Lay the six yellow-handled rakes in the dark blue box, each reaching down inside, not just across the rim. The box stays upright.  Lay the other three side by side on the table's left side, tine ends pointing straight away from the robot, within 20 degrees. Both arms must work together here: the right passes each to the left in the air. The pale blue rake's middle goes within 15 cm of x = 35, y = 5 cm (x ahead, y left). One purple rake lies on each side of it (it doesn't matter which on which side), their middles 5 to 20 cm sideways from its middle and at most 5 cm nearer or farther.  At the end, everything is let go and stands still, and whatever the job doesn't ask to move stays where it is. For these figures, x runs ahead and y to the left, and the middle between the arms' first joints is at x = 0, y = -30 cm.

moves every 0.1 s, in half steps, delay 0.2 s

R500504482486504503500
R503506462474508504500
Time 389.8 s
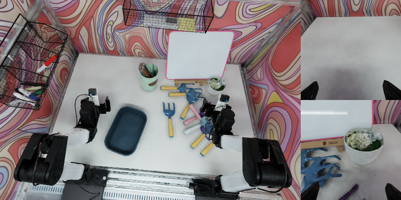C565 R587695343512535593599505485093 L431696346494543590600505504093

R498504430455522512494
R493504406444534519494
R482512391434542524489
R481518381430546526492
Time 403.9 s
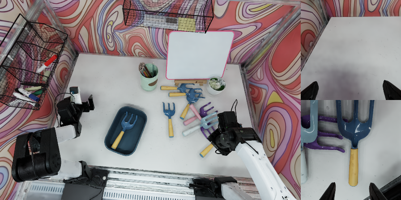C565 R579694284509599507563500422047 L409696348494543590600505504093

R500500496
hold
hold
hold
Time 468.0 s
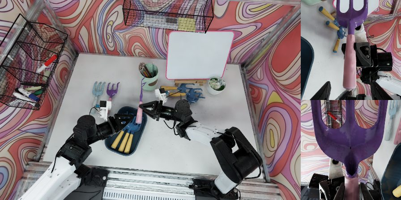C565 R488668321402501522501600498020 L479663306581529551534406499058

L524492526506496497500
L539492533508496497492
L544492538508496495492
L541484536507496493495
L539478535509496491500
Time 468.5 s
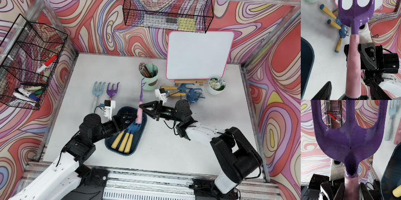C565 R488668321402501522501600498020 L485668308580533550538407500051

L533480527507498491500
L526486520503498494500
L513484515503498494460
L507478511503498494460
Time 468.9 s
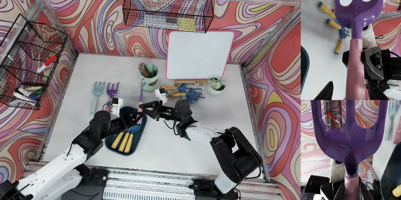C565 R488668321402501522501600498020 L490670311581533549538408499051

L503478510503496492467
L501486508501496494478
L499486510501496494478
L499486510501496494478
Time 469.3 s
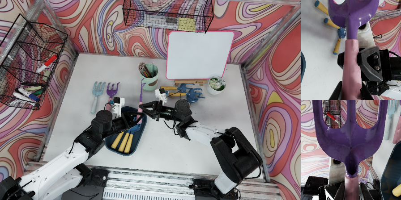C565 R488668321402502522501600497020 L491669311581532549538407498023

L499486508501496494490
L501486506501496494490
L501486506502496496490
L501488506
L501488506
L501488506
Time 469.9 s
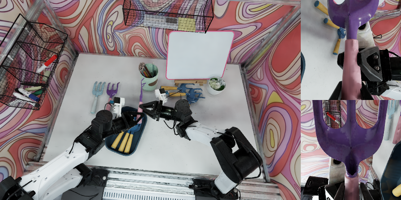C565 R488668321402502522501600497020 L491669311581532549537407498023

L501488506
L500488504
L500488504
L500490504
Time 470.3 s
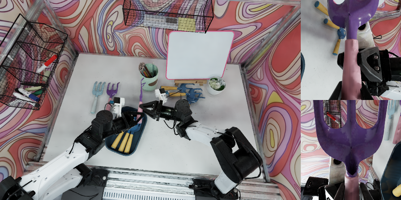C565 R488668321403502522501600497020 L492669311581531550537407499023

L500490504
L500490504
L500490504
L500490504
L500492504
L500492502
L500494502
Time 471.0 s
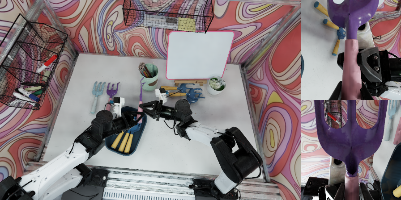C565 R488667321403501523501600498020 L492668312581531550537407498023

R500504498 L500494502
R500504498 L500496502
R500504498 L500496502
R500506498 L500496502
R500506498
R500506498
R500506498
R500506498
R500502498500498498530 L500498500
R502500498500500500530 L500500500500500500490
R504500496500498500524
R505500493494496501500 L499528486497508510490
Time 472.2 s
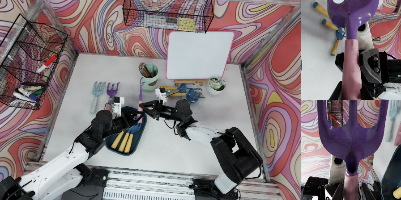C565 R488667321403500523500600501048 L492664314581527553532405499023

R537516487488496497500 L498534482497508512490
R568526480481496494500 L498536482497508514490
R597552487464508481500 L466570475496516539490
R613574506447524471500 L433600470496524563490
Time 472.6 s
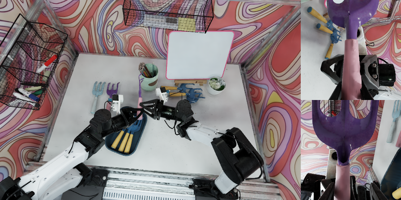C565 R492666319402500521500600503049 L492663314581526553531405499023

R609588524430542454500 L382610483496522585490
R601604531416552443500 L356606487497524597490
R606612538405564432500 L337598497499522602490
R614614544399572427500 L333596499497522603490
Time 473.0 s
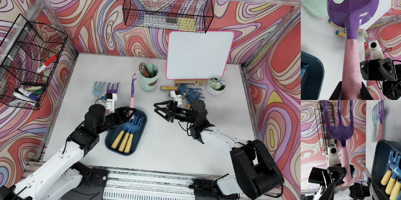C565 R509671322408519535514598484049 L476670319569546556558419495023

R631610544394580421500 L332598503493520603490
R648608539392586416500 L328600508491516603490
R648606535390588416500 L327590514493514603490
R647614525388588416500 L325580520495512603490
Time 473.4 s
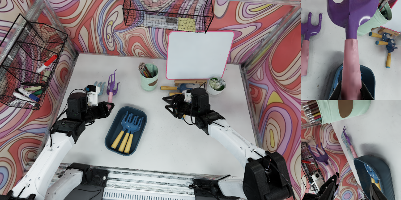C565 R521676334434559547530578445049 L447678327539569561589455493023

R638610511393584423500 L324570526497510603490
R629596500401578429500 L320560535502506604490
R614578490412568438500 L333560537503504598490
R603566485422562443500 L346568534502502590490
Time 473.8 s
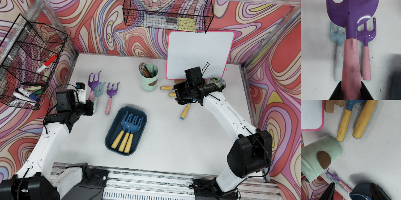C565 R535685348473590534525540412049 L418686334501578563600503495023

R582556493440550457500 L402604509493504557490
R565550504455542466500 L451626492488504525490
R551542485466532475500 L490614481486506505490
R545536466470526481500 L506594475486506499490
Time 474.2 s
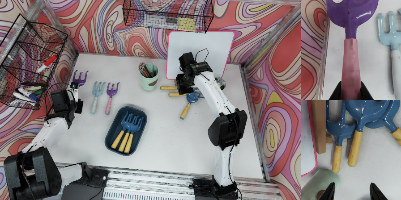C565 R542690358494598519512520403049 L399698339474572564593536497023

R541532446468520483500 L512570475488506497490
R536528455472518484500 L514562473488504497490
R533526463477518486500 L515560468486504495521
R531530467479518488500 L517560462481504494521
